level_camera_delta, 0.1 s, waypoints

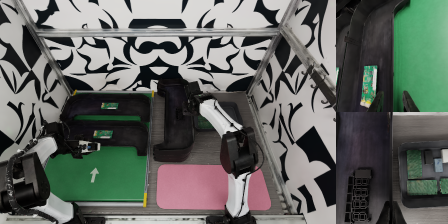R 126 768 600, 1 86 50, 100 -1 -1, 4. L -340 826 426, 60 70 39, 1 48 -88, 24. Camera 911, 1 79 61, 100 -1 0

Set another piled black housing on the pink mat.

R497468508509499504496 L496498501501502503499
